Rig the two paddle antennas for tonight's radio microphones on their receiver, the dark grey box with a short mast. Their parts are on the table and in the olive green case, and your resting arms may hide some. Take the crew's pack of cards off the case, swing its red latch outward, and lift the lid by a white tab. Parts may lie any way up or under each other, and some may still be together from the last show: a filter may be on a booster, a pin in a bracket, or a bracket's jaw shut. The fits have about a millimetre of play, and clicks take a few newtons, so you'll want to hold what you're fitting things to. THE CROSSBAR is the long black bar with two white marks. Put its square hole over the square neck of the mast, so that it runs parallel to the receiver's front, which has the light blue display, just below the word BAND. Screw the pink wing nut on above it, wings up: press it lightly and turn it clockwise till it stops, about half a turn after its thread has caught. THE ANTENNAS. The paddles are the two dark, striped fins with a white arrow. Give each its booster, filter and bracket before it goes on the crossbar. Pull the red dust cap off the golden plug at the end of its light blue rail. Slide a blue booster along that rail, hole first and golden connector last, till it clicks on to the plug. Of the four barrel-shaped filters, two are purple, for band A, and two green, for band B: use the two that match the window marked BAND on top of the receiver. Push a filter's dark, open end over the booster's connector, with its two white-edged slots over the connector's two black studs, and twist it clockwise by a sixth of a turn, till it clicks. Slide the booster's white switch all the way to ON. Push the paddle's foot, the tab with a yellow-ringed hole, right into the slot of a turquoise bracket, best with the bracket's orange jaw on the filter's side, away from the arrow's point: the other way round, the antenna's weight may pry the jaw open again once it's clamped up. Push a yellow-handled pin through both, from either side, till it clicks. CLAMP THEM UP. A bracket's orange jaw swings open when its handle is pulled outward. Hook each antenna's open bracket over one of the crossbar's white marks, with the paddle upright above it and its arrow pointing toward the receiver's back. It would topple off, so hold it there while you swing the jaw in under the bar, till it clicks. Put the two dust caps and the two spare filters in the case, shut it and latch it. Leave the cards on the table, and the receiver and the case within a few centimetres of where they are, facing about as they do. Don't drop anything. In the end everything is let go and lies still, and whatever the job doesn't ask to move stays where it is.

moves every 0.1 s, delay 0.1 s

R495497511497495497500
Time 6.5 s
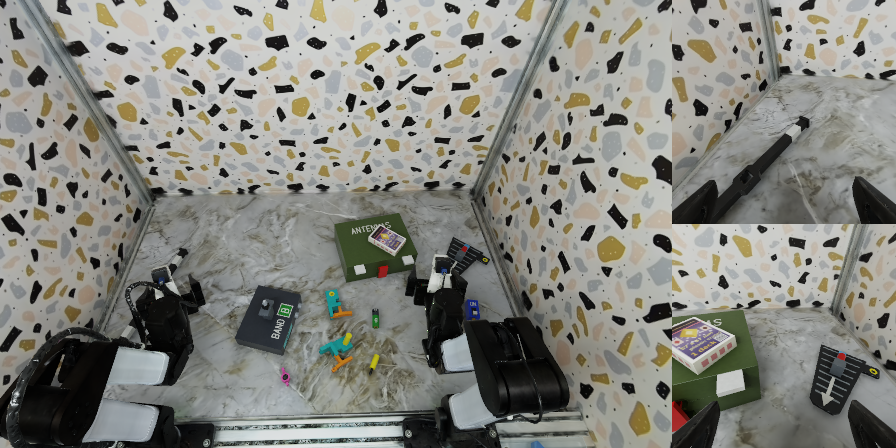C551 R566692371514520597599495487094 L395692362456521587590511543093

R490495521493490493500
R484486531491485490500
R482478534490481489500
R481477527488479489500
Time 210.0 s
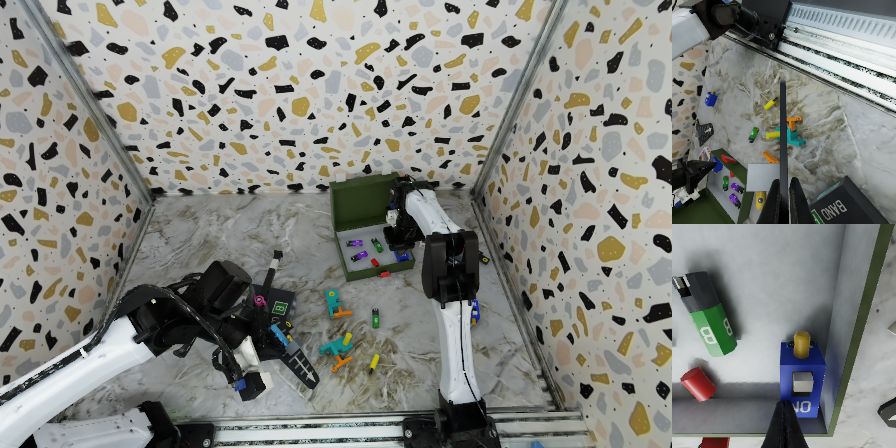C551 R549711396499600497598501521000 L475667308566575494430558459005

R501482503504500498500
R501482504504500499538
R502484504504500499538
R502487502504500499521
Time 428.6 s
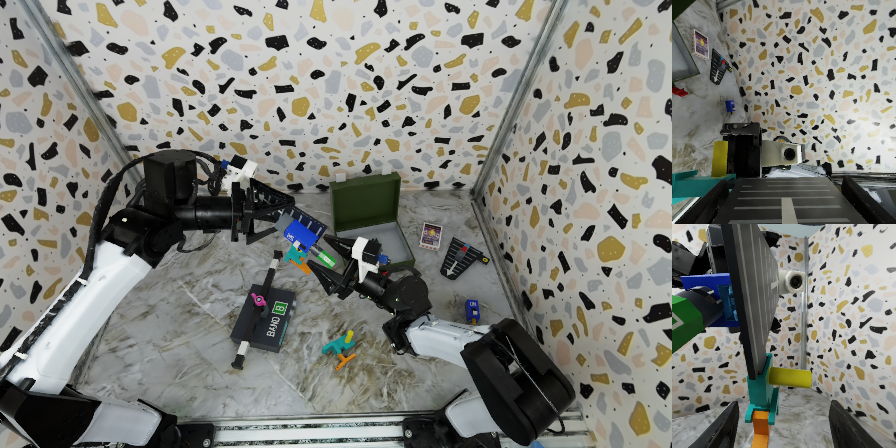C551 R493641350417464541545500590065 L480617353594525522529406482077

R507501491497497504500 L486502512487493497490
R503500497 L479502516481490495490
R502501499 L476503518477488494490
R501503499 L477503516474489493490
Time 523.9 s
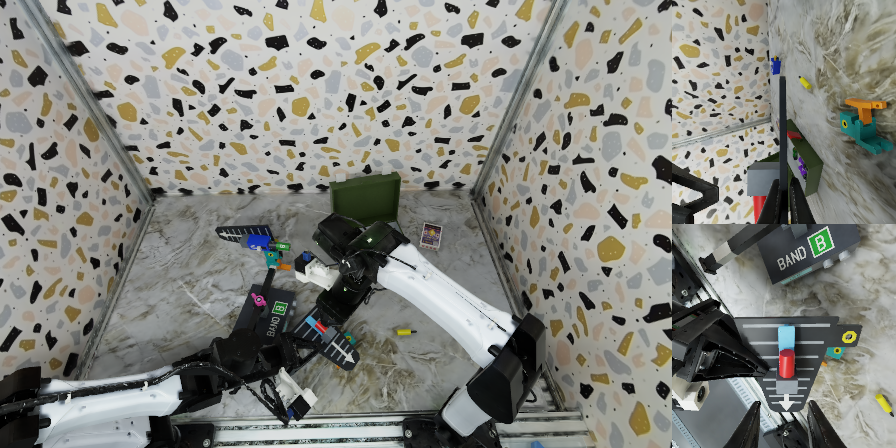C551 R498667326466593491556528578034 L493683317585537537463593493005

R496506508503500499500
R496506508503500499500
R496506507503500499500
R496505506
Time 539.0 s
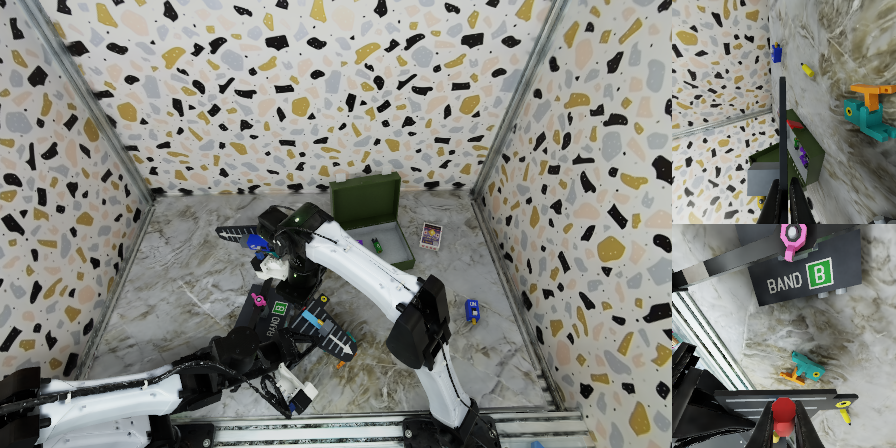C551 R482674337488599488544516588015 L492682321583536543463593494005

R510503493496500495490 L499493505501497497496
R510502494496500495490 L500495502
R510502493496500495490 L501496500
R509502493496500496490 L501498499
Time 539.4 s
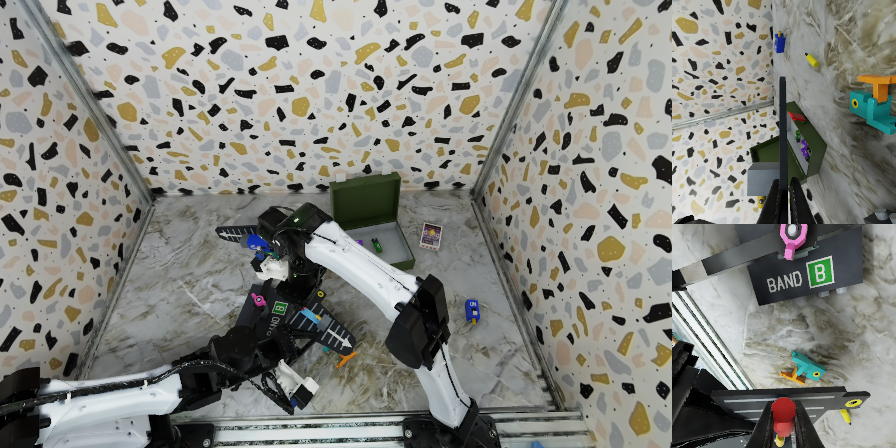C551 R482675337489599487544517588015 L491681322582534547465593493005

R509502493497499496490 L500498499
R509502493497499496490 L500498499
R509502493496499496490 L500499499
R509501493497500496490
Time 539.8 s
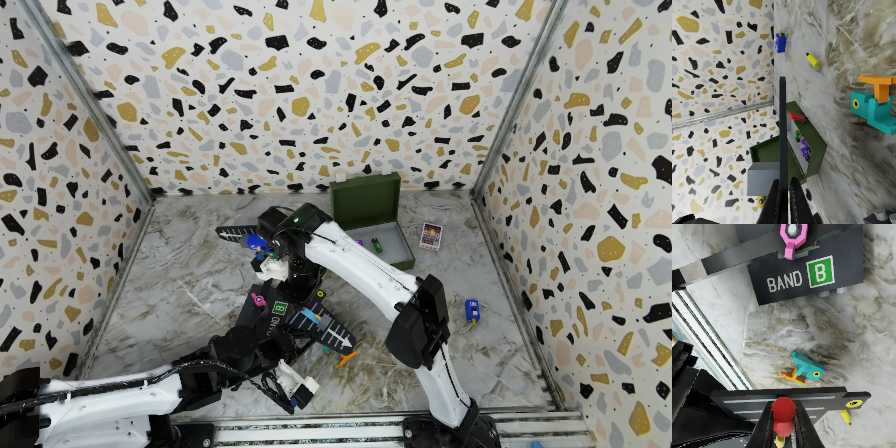C551 R482675337489599487544517588015 L491681322582534547466594493005

R509501493497500496490
R508501492497500496490
R508500494497500496490 L501498499
R508499494497500496490 L501497500
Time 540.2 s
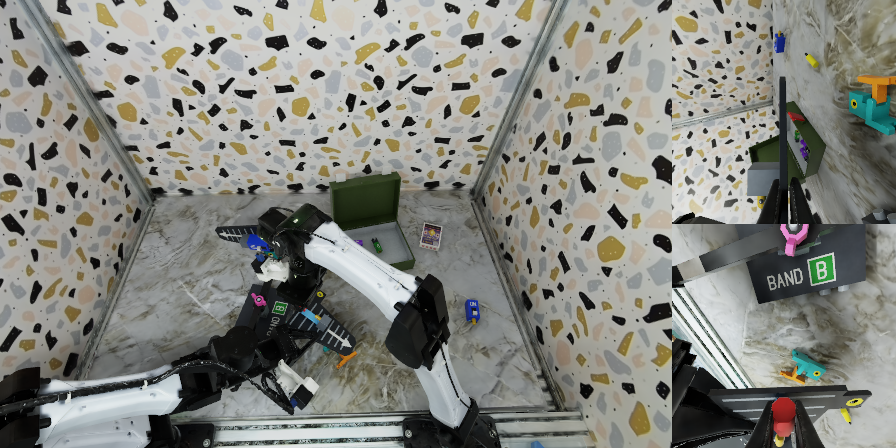C551 R482675337489599486544517588015 L491681322582534547465594492005

R508499494497500497490 L501497500
R507499494497500497490 L501497500
R507499493497500496490 L501497500
R507499493497500496490 L501497500
R507499494497500496490 L501497500
R508499495497500496490 L501497500
R508499494497500496490 L501497500
R507499494497500496490 L501497500
R509489496504503501490 L501498500
R512480498510505505490 L501498500
R517478501510512506490 L500498500
R514476509511518508490
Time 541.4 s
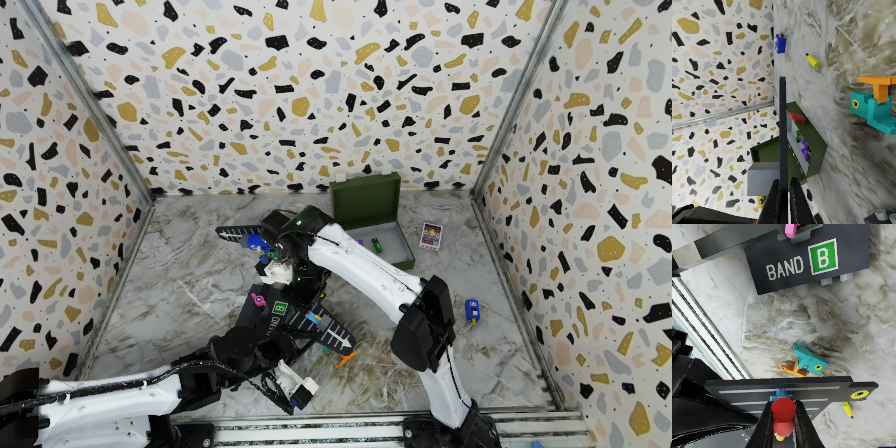C551 R486675334492599486546516587015 L491680322582532547466594494005

R509482518510523510490 L499506500
R509489522507527510490 L499513500496500504496
R513492524506530509490 L497516501496499505496
R517493526506531507490 L496516503496498505496
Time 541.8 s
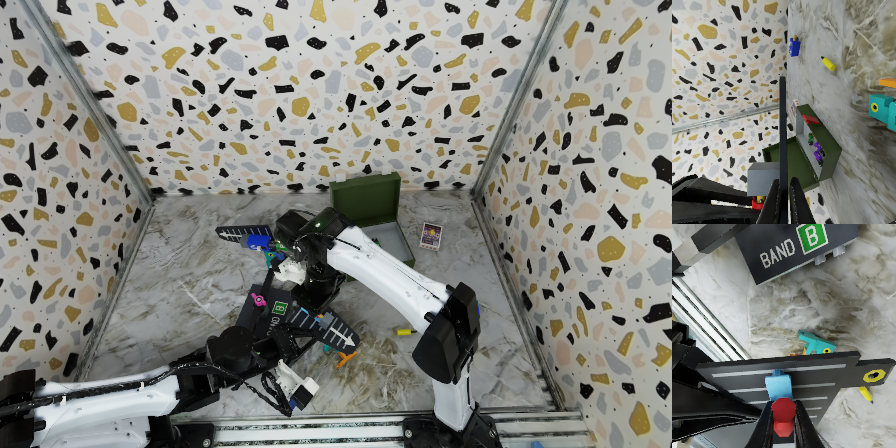C551 R491672332486598486560519577015 L493676321585528545470595498005

R522493527507532505490 L495515503496497505496
R526493528507532503490 L494514504497496505496
R531495529508533501490 L493514505497495505496
R536497530508535499490 L491515506497494505496
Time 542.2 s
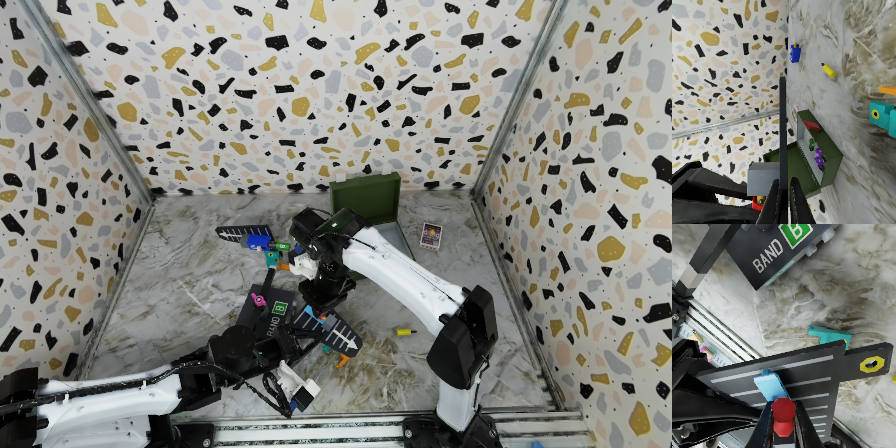C551 R493672331477596483575529559015 L494676320586528542470596498005

R540499532507537497490 L489516508497493506496
R543500535507539495490 L487516511497492506496
R546502539507540492490 L486517512497491506496
R548505542507541490490 L486518512497490506497
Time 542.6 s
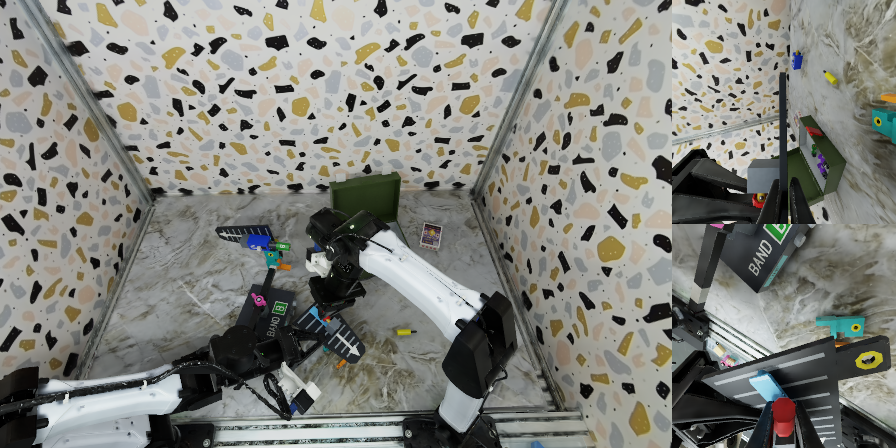C551 R496671330468593480585537537014 L495675319588527539471596499005

R549507547507541488490 L485519513497490506497
R551509552508541486490 L484520513497490506497
R552510559509542484490 L484520512497490506497
R551510558512535483490 L484521512497490507497
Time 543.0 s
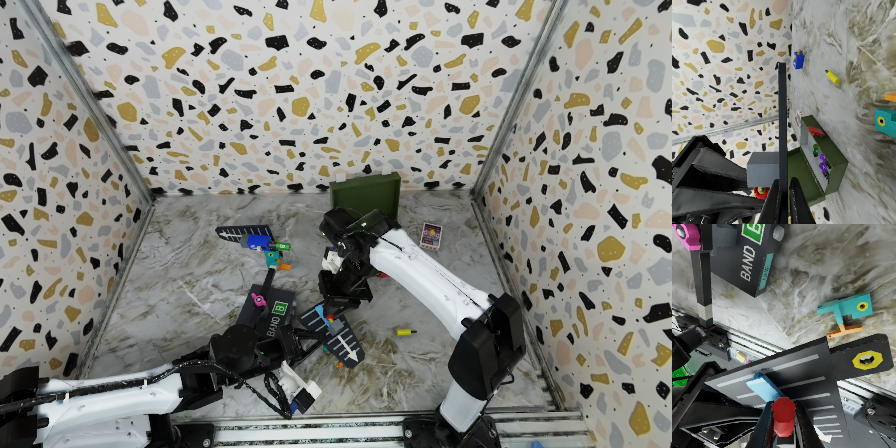C551 R498671330461589477590542510014 L495674319588526540472596499005

R549510556516528482490 L485522510497491507496
R548512555519521481490 L484524509496492508497
R535509550515521487490 L486522507496493506496
R509504547512520497490 L492513500497497503496
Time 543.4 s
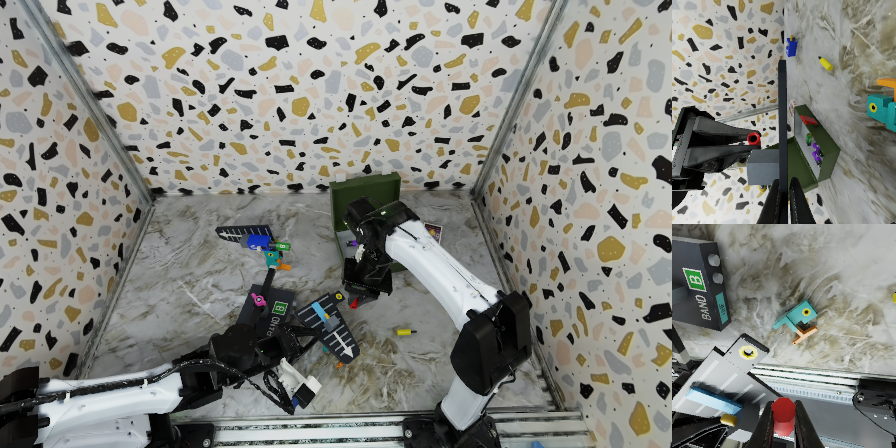C551 R513674338474595484596524485014 L493677322583530546468595496005

R502503553510524502490 L497507497
R501504562510527504490 L500501497
R500503567511529505490 L502498497
R500502570511529505490 L502499497
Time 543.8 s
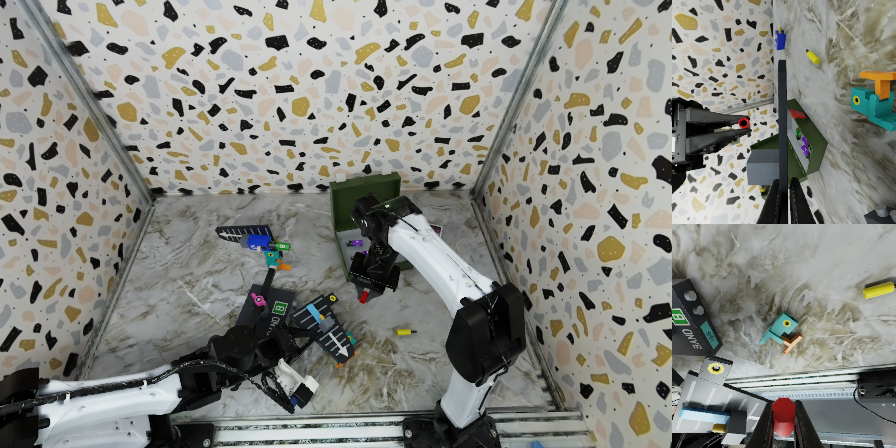C551 R518677344478596483592515464014 L491680323581534548465594493005

R500503572512529505490 L502499497
R502504575511529505490 L501499498
R504506575511529505490 L501498499
R506507576511528505490 L502497499
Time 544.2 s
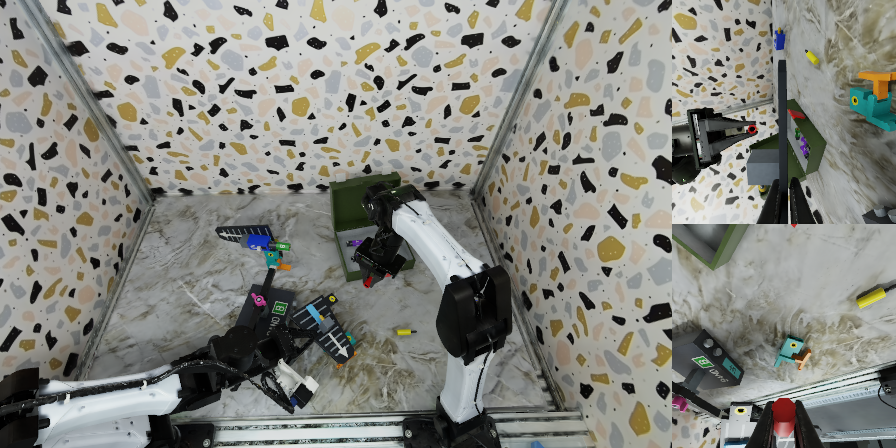C551 R522680355477596484579509440014 L491681323581534548465593493005

R508509574511528505490 L502497499
R503505563512521505490 L502497500
R505506561512520504490 L502497500
R507507563512521504490 L501497500
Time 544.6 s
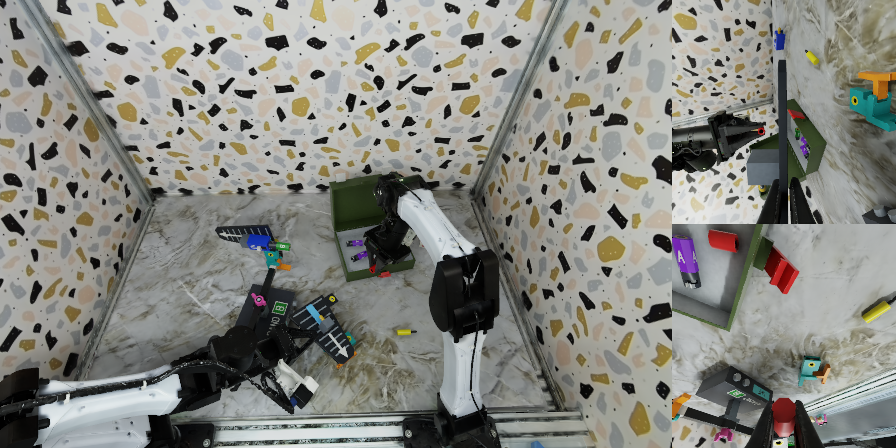C551 R527685367475596485562504422014 L491681323581534548465593493005

R507506560513519504490 L501498500
R512511560512520504490
R514513561511521504490
R511511560513519503490
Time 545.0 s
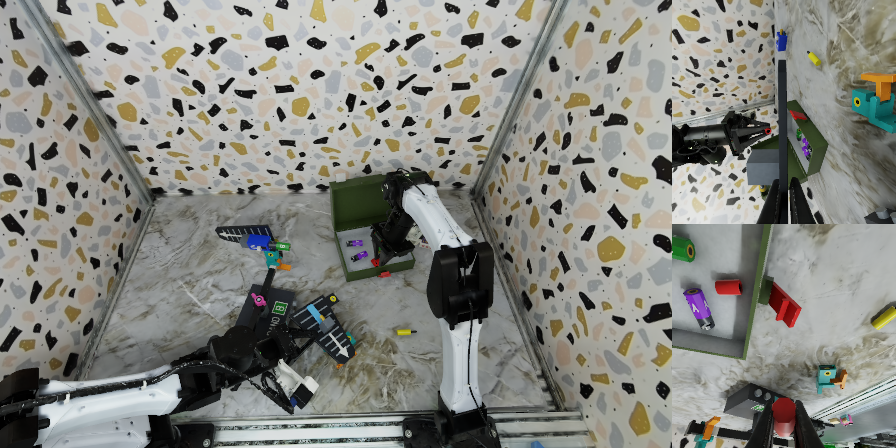C551 R531689375474595486547500412014 L491680323582533548466594493005

R514514560512520503490
R517517559512521502490
R516515559513519502490
R519520558513519502490
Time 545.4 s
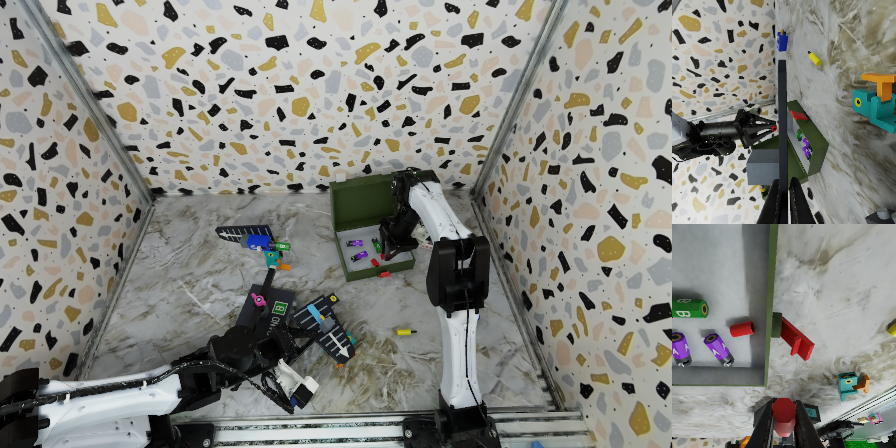C551 R537695382472595486530495405015 L491680323582533548466594494005

R520523558513520502490
R519522558514519502490
R515524555515516502490
R511522551516512501490
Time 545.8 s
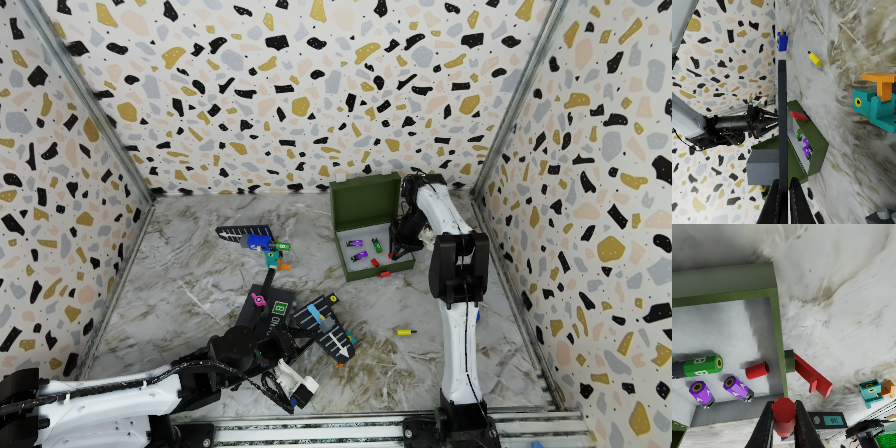C551 R543703388471595485514489402015 L491680323582533548466594494005

R506517547517509501490
R503515545517506501490
R502514544517504501490
R502515541516503501490
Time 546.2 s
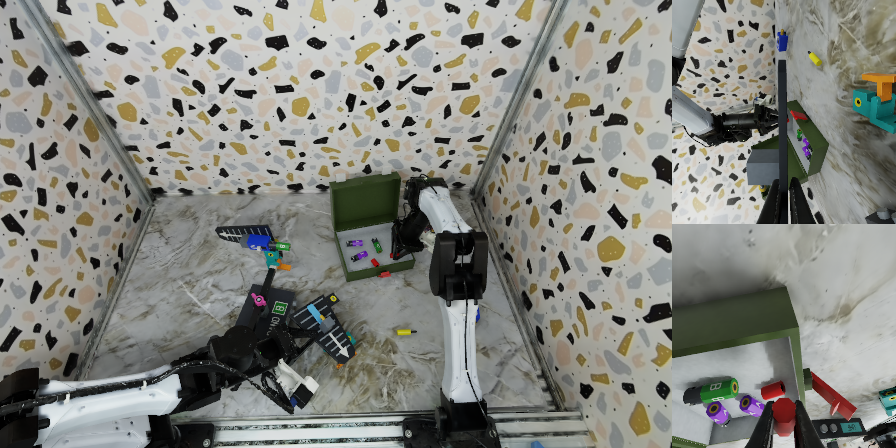C551 R545707391470595487507489401014 L491680323582533548466594494005

R502515540516503501490
R502513539517503501490
R502512538517503501490
R503511537517503501490
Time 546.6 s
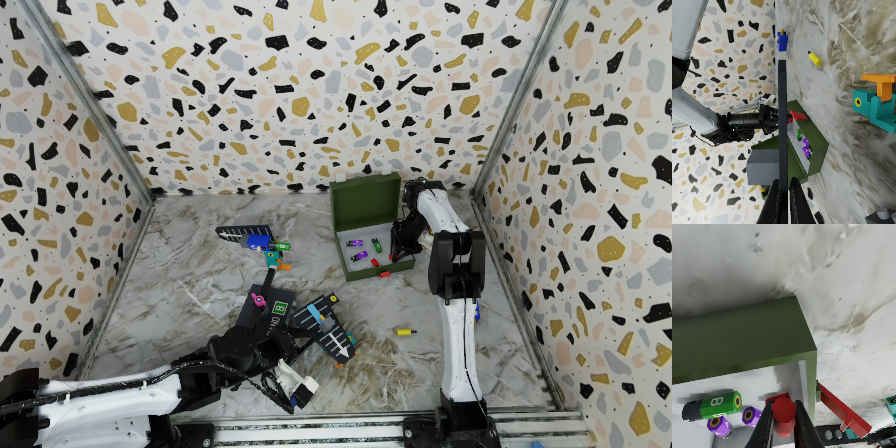C551 R545711392470595487507489401014 L491680323582533548466594494005

R503510536517503501490
R503510535517503501490
R502509534517503501490
R503504535517503500490
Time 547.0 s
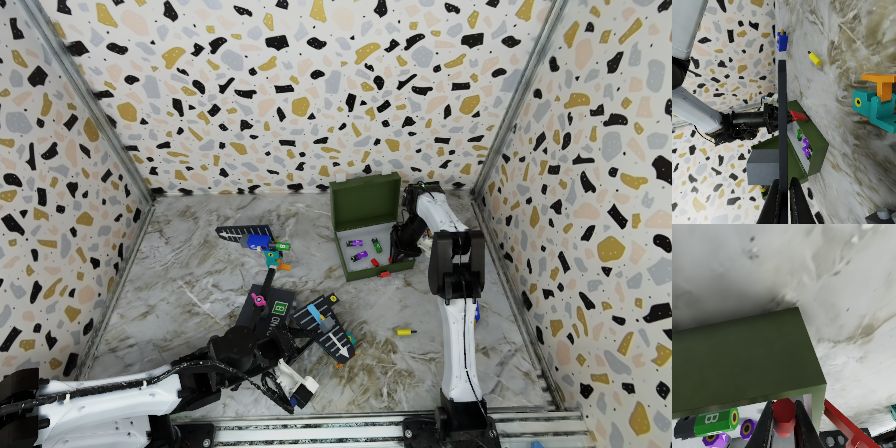C551 R545714392470594487506489401015 L491680323582533548466594494005

R503501533516502500490
R503498532515502500490
R503498532515502500490
R503498532515502500514
R503498532515502500510
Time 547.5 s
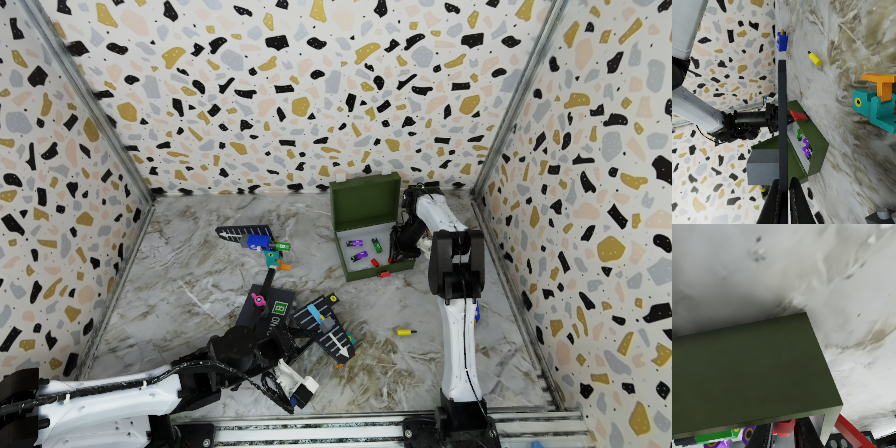C551 R544715393469594488506490401015 L491680323582533548466594494005

R503498531515502500508
R503498526513502500500
R502498525512501500500
R501496523511500500500
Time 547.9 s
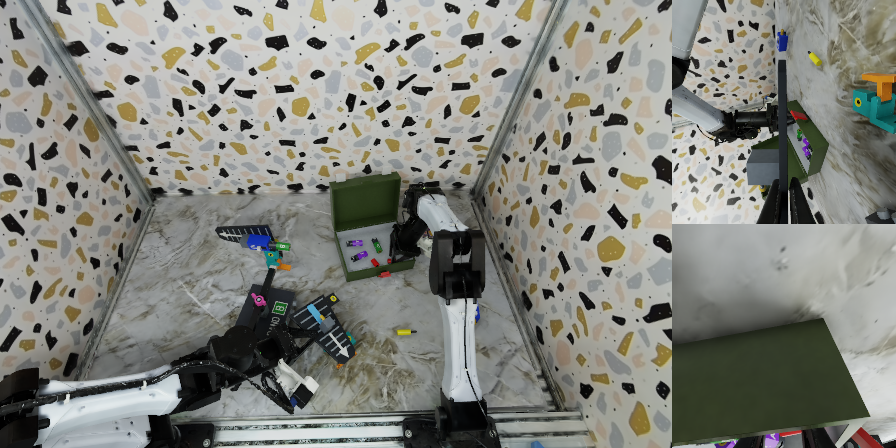C551 R545716395469595493504494400025 L491680323582533548466594494005

R500495520510500500500
R500495516508500499500
R500495512507500499500
R500495508504500499500
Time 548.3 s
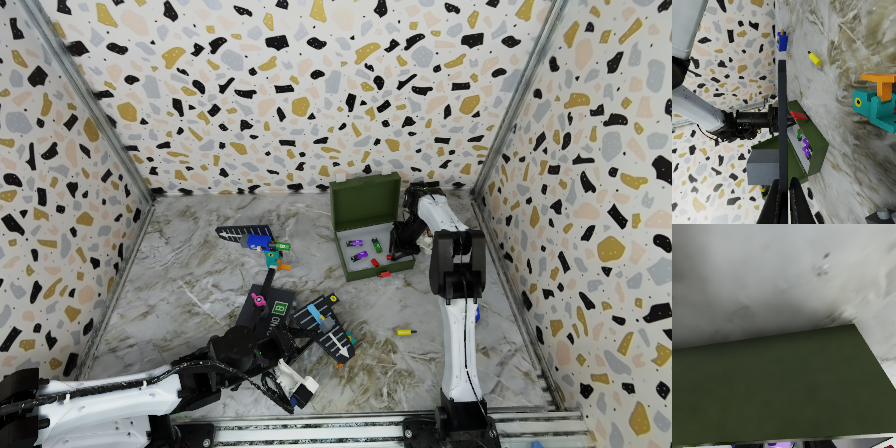C551 R545717399469595498504500400025 L491680323582533548466594494005

R500495504
R500495501
R499495501
R499496501
R499496500
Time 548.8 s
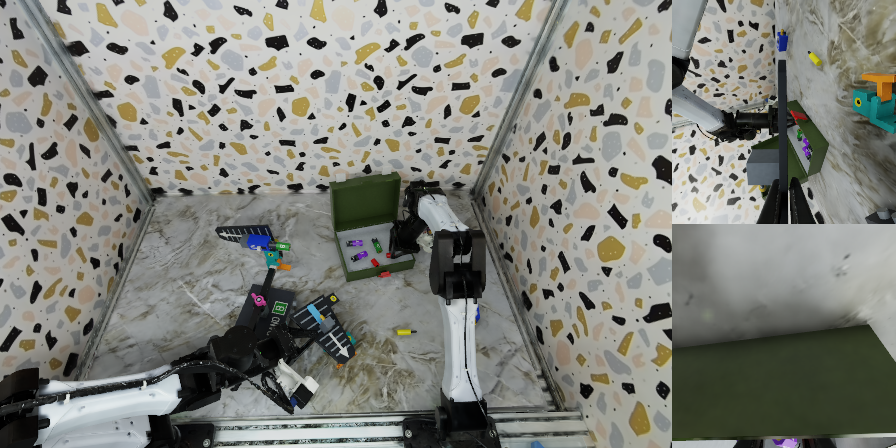C551 R545716400469595501504502400025 L491680323582533548466594494005

R500497500
hold
hold
R499501498
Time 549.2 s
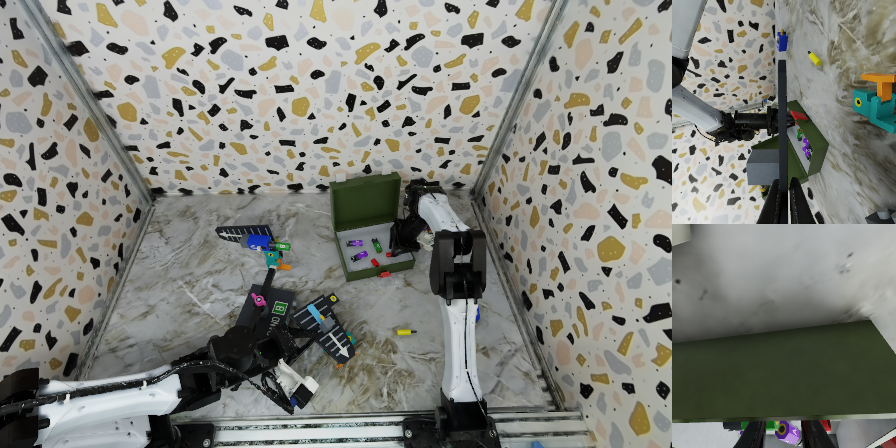C551 R545715401469595502504503400025 L491680323582533548466594494005

R500502497
R500502498
R500502499
R500502499
R500502499
R500502499
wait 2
R503491499 L500500501492497499496
R507480498 L499499503485494497496
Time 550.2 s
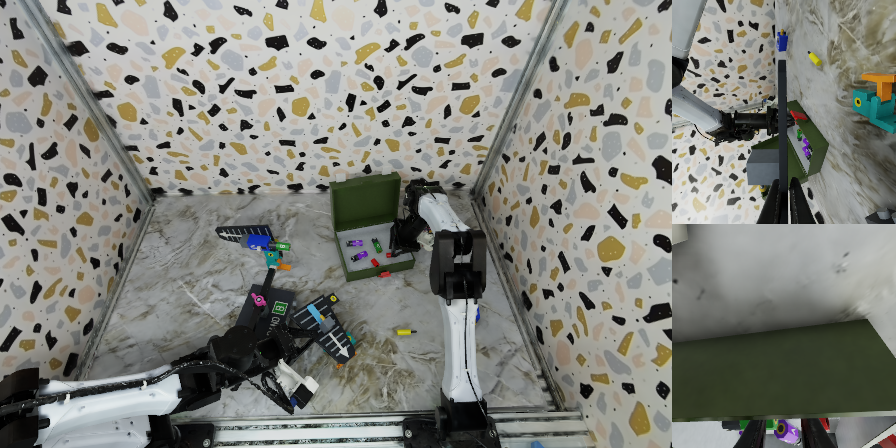C551 R545715400469595501504503400025 L491680323582533547466594493005

R514468496501496500530 L499499504479491496496
R521460494503493499530 L499496504477489494496
R522464492503493499516 L498497504480490495496
R526471485503487497500 L495499504478489496496
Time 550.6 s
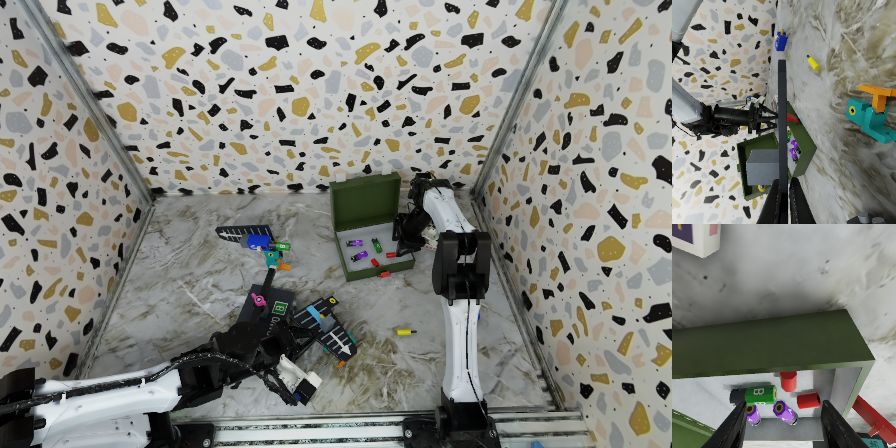C551 R549707400469595502506504400054 L491680323580537547470593477005

R529479479504480495500 L494499504476487495496
R531488473504474494500 L493496505475485494496
R532494468504472494500 L492495505474484494496
R531499467504471494500 L490495505474483494496
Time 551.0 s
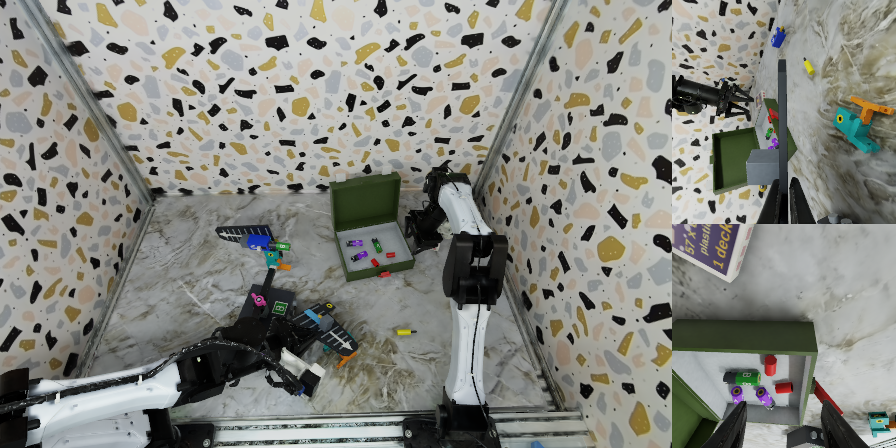C551 R557699394473596501522508403054 L491680323577544546477587456005

R530502469505470494500 L488495505474482494496
R530502472507469494500 L487494504474481494496
R530503474508468494500 L486494503474480494496
R531503475508468494500 L485494502474479494496
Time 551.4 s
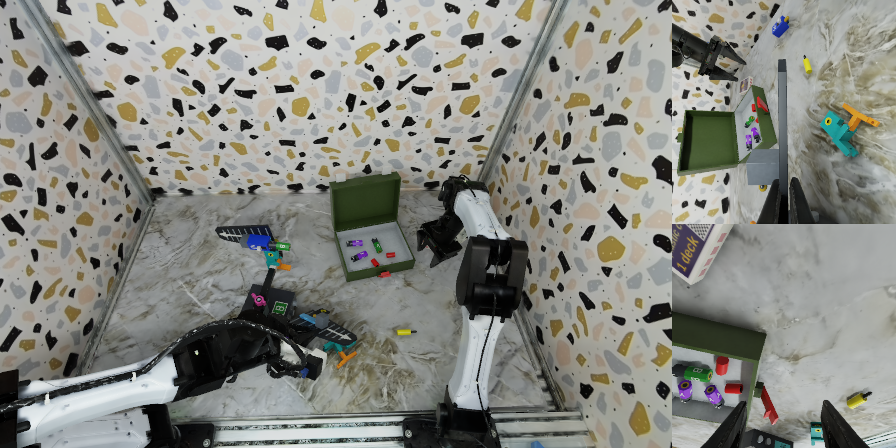C551 R566699383477597497547508412054 L489679324573551546490574434005

R530503476508468494500 L484494502475479494496
R530503476508469495500 L482494502475479494496
R530504475507469495500 L481494502476478495496
R530504475507468494500 L481493501476478495496
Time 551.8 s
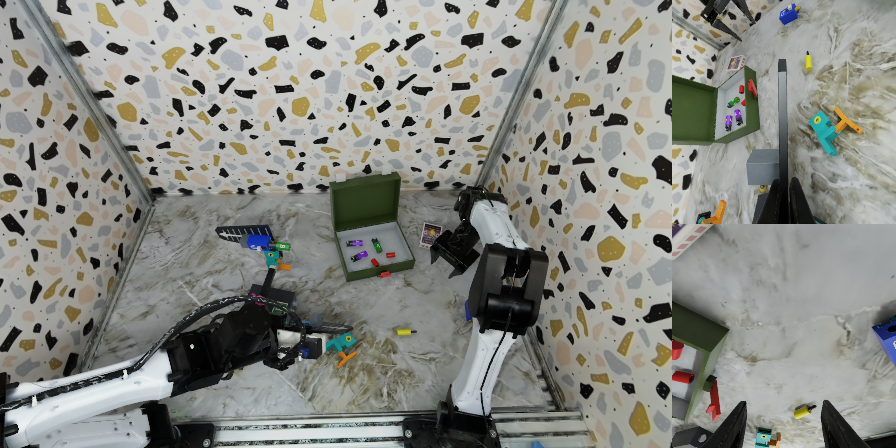C551 R575698373482598498570511429054 L487678324568557546506557418005

R530504475507468494500 L481493499477477495496
R529505475507468494500 L479493499477477495496
R529506475507468494500 L478494499477476495496
R527511474506468493500 L477493499478476495496
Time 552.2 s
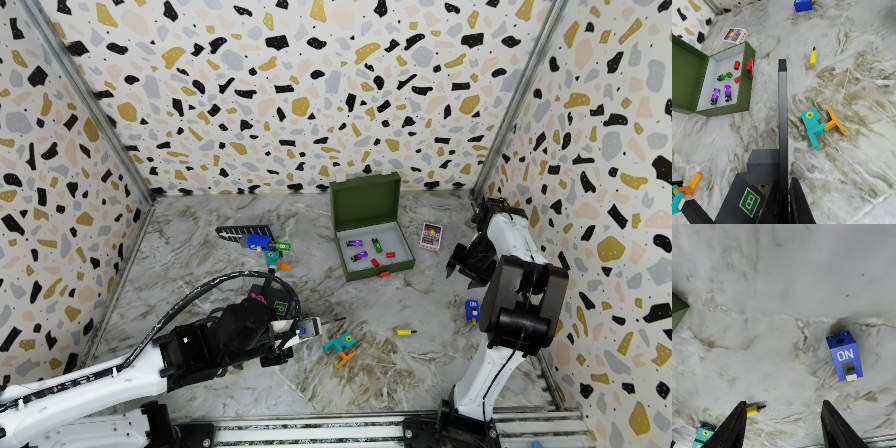C551 R584698364487599500587511452054 L484676324563564545525538411005

R525516474505468493500 L477493499478475496496
R520528479504472494500 L476493498479475496496
R516538486503476495500 L476493498480475496496
R511533495503483496500 L479496498485481498496
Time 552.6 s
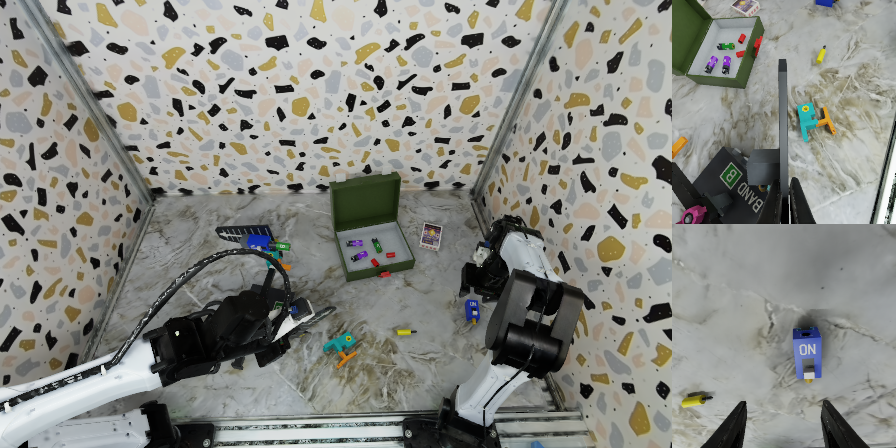C551 R590703354493600501597507476054 L480673324557569544545518413005

R507521503503489497500 L478496498485481498496
R506510507503494498500 L477494498484479498496
R505507505502497499500 L476491499483476497496
R503507502 L476490498482475497496
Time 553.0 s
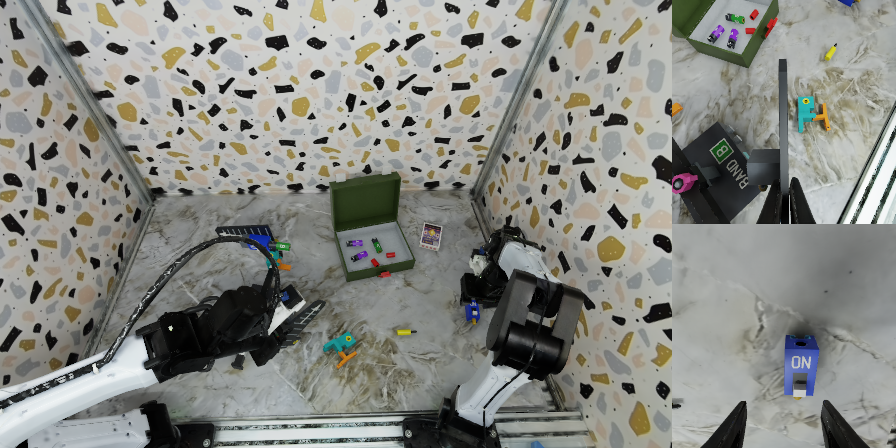C551 R592708353495600502599505487054 L476672323552574543560504420005

R502507501 L475493498481475497496
R502507500 L474496497481474498496
R501507499 L475499497480474498496
R500507498 L476499496480475498496
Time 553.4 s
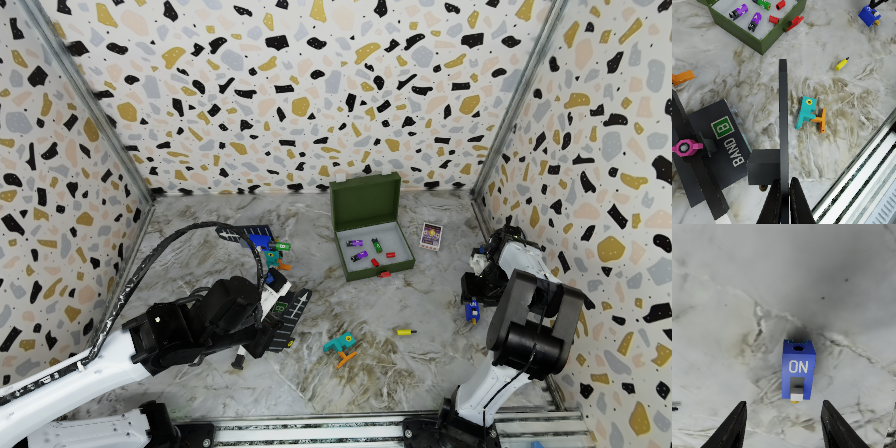C551 R592708354496600504599504488054 L472668324548577543576488437005

R499506498 L478500498480475498496
R499505499 L479499498479475498496
R499503499 L483500500479476497496
L484500502479476496496
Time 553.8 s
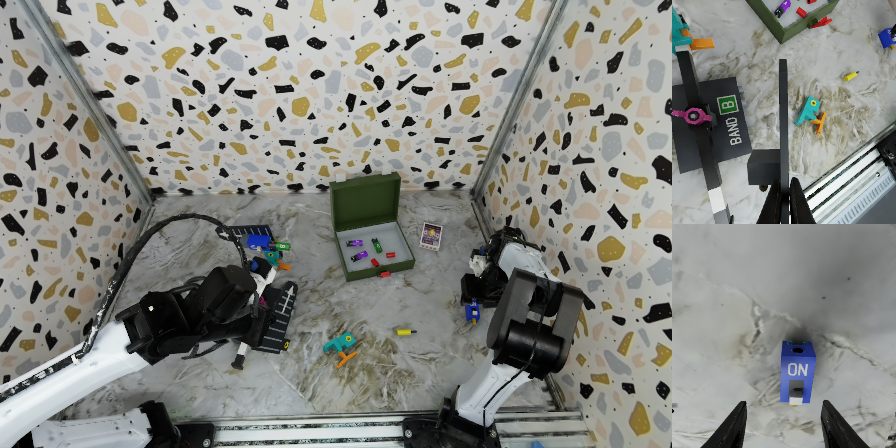C551 R592709354496600503599505488054 L469665326542581541588474459005

L486501504479476496496
L487500504479477496496
L488500504479477495496
L488500503479477495496
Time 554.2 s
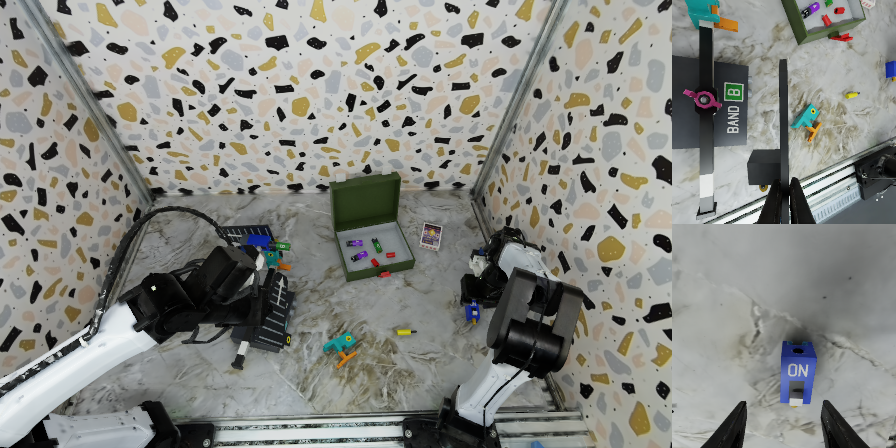C551 R592709354495600503599505488054 L467664330540584537592463486005

L488500502479477495496
L488500502479478495496
L488500503479477495496
L487500502478477494496
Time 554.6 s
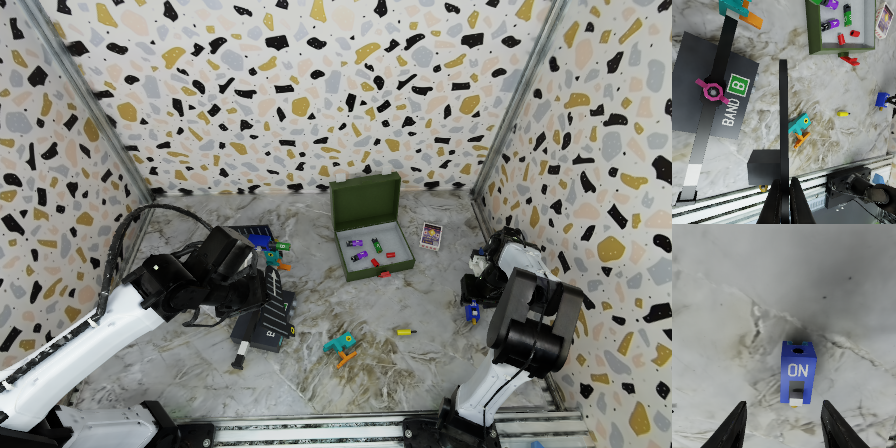C551 R592709353495600503599505488054 L465662335539586533589455513005

L488500502478477494496
L487500501478477494496
L488500500478478494496
L488500500477478494496
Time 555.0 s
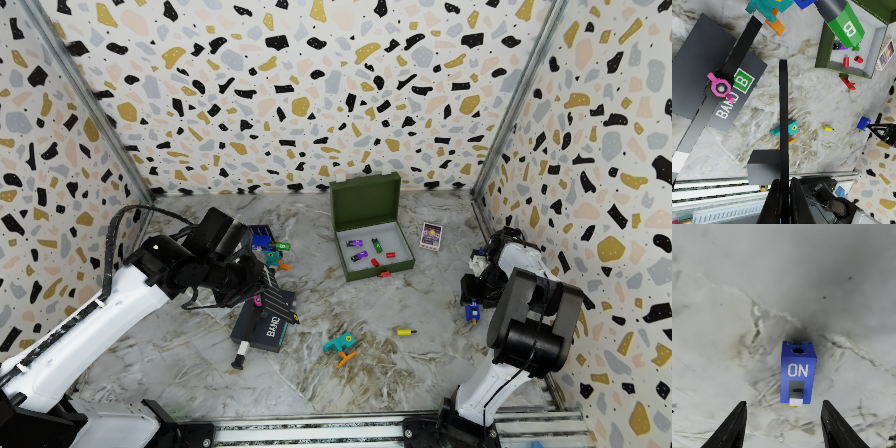C551 R592709353495600503599505488054 L464661340540587529578452539005

L487500500477478494496
L487500499477477494496
L487500498477477494496
L487500498476477494496
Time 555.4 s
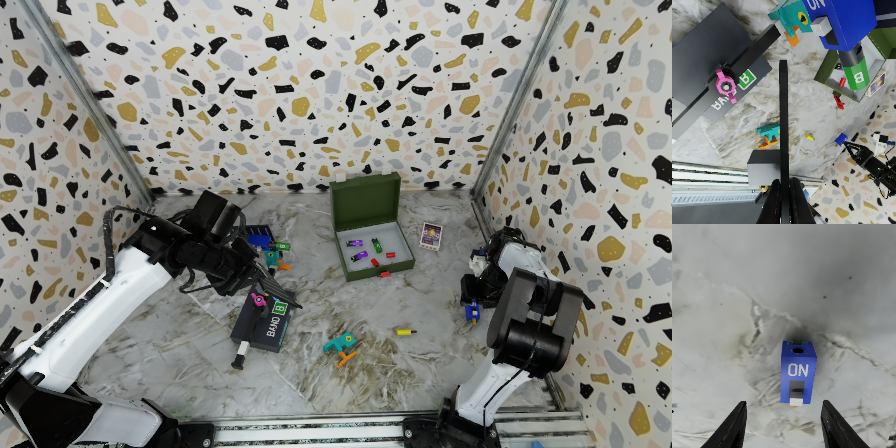C551 R592709353495600503599505488054 L461659346541588525563453562005

L488500497477479494496
L488501495478481494496
L490502492480484495496
L492503488483489497496
